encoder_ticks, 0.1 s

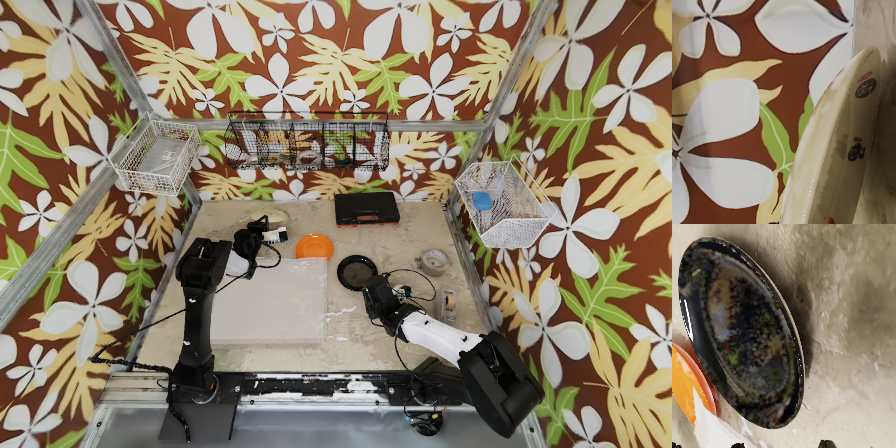R joints 33 69 23 0 13 102, 272 -164 67, 67 20 -72, -69 -20 -69, 32. L joints -8 137 64 71 0 91, 577 227 80, 99 -15 -6, -5 3 -100, 5. Camera -114 -62 906, 63 1 -78, 1 -100 0
2420,2838,2314,2050,2191,3213,32,1959,3606,2774,2857,2053,3087,5

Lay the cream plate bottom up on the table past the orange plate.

2420,2838,2314,2050,2191,3211,32,1961,3610,2774,2852,2043,3075,0
